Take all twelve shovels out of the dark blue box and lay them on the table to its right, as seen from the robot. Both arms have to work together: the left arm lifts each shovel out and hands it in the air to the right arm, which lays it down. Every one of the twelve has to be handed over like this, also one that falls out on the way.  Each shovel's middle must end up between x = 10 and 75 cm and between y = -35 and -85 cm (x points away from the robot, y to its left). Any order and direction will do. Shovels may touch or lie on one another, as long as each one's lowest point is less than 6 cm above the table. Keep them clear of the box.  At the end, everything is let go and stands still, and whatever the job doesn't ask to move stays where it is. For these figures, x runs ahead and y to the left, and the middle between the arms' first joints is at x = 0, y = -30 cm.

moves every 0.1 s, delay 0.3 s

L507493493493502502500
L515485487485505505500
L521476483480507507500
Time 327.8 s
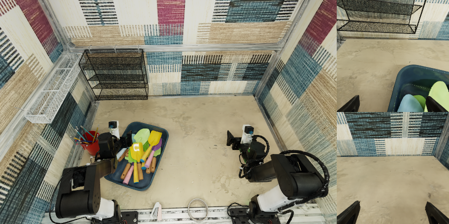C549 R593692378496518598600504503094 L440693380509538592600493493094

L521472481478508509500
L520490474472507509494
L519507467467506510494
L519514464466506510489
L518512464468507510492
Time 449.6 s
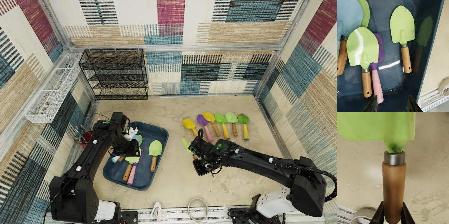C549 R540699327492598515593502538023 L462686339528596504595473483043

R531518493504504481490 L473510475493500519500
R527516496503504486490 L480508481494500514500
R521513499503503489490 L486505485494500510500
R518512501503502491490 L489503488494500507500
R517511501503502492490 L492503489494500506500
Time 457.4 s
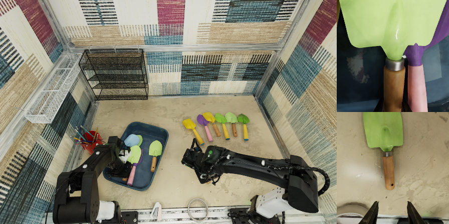C549 R547696323515597520592479532041 L449716326517598495597482483022

R479481535497495527500 L501474509
R477479537498495529500 L501463507
R477478538499495530500 L501456502
R477477538499495530505 L502452498
R476477538499495530505 L503450496499500499490
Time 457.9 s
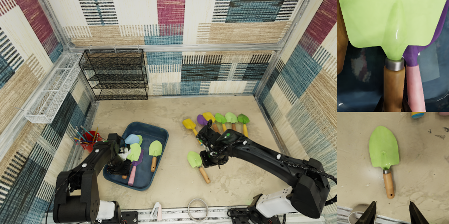C549 R548691335491599513596505528048 L449712329517598495597482483022

R475479539499495530505 L511455500499500495490
R476480539499495530500 L518461503499499491490
R477480538499495529500 L529469510499499485490
R478478537500496528500 L536476516498498481490
R480480530501496523500 L532484515498498482490
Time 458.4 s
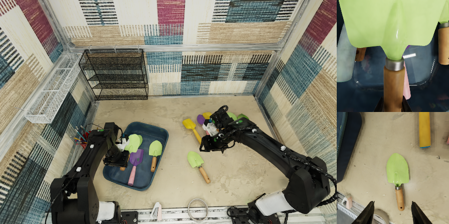C549 R545685349460591511590536524054 L450696333518598497597482482022

R481481529501496523500 L534485518499498481490
R483480530501496524500 L537483522500498479490
R485482529501497522500 L535482522501498481490
R486481531501498522506 L537481525502498479490
R485479532501497523506 L539480527503498478490
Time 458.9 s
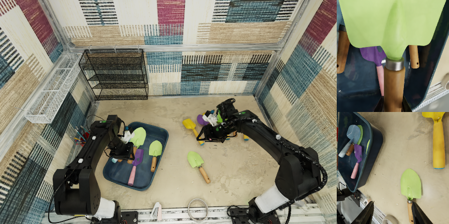C549 R541681359438578507578559522054 L460690339535593495592464484022

R486480530502498521500 L535481526503498480490
R488480532501499522500 L537480528504498479490
R488480531500499524500 L539479529504498478490
R489480530501499522500 L536479527503498479490
R489480531501499523505 L537478529504498478490
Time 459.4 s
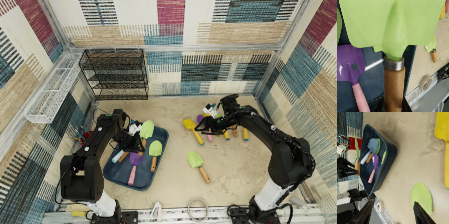C549 R539677369423564507563575519060 L471687347554584494583446486022

R488478531501499524505 L539477531504498477490
R489479529501499522500 L535477528504498479490
R486481527501499522500 L537476530504499477490
R483482524501499523500 L538474531504498476490
R483484520502498521500 L535475529504499478490
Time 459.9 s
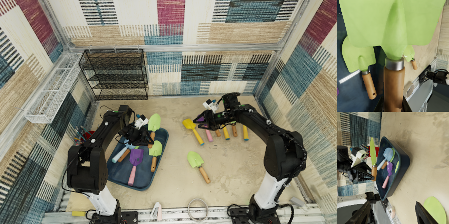C549 R536674377411545507546588515064 L483684356570571496570430489022

R480491514500498522500 L537473530505499477490
R476494511500498523500 L538471532505499476490
R476495508501498521500 L534472530505499477490
R471492507503497515500 L536471531506500476490
R469487508506497510500 L537469533506500475490
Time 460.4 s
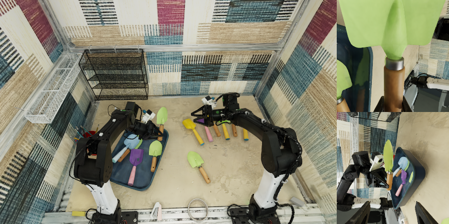C549 R532671384404525510526596511064 L495681365584555498554417491022

R472486506507497507500 L533471529506500478490
R470492508506499504500 L523476519505501483490
R471496511505500503500 L512481509505501489490
R472497512506501502500 L506485504504502492490
R480497510505501502500 L504488501504502494490
